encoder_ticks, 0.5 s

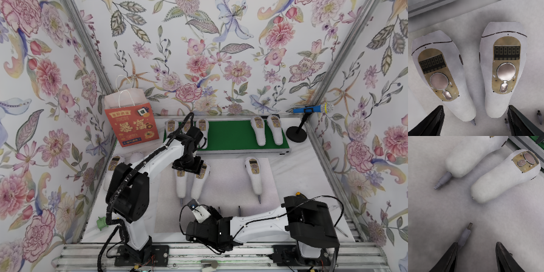R joints 85 105 57 -17 43 30, 148 67 47, 70 24 -67, 57 -76 32, 45. L joints -30 103 83 -63 -1 -14, 315 131 106, 12 -5 -99, -26 -97 1, 74. Camera -136 62 875, 64 1 -76, 0 -100 -1
3013,3243,2701,1858,2537,2391,45,1711,3217,2994,1330,2036,1894,74

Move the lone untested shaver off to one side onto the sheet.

3033,3293,2783,1774,2610,2607,45,1654,3291,3079,1287,2028,1830,75
